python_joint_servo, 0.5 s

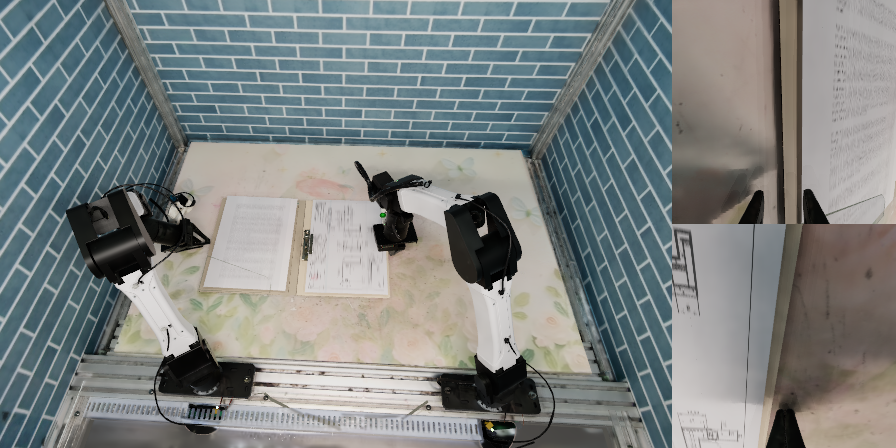R joints 29 124 89 -56 0 19, 347 -109 17, -2 -1 -100, 18 -98 1, 0. L joints 33 118 73 -50 38 29, 345 401 27, 28 -55 -79, 0 -82 57, 25. Camera -181 3 906, 56 4 -82, 5 -100 -1
right.servo_j([0.514, 2.167, 1.558, -0.985, 0.003, 0.325])
right.gripper.move(0.000)
left.servo_j([0.573, 2.067, 1.281, -0.869, 0.663, 0.513])
left.gripper.move(0.025)

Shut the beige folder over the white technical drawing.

right.servo_j([0.511, 2.170, 1.566, -0.980, -0.003, 0.318])
left.servo_j([0.567, 2.097, 1.257, -0.837, 0.657, 0.503])
left.gripper.move(0.026)
